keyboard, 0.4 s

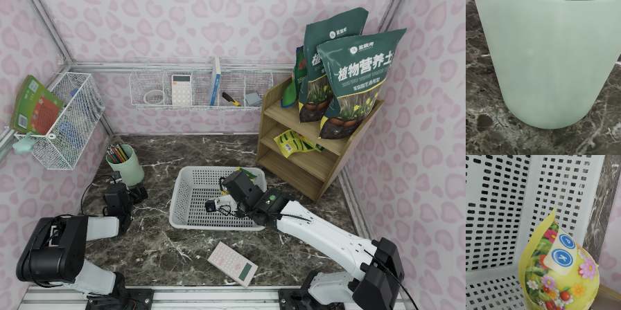R 15 677 391, -22 74 64, -16 -67 72, 31. L -422 812 494, -29 47 83, 93 -5 36, 94. Camera 883, 0 77 63, 100 0 0

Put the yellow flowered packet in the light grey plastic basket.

R> a24 f40 w2 k8 e4 l1 x31
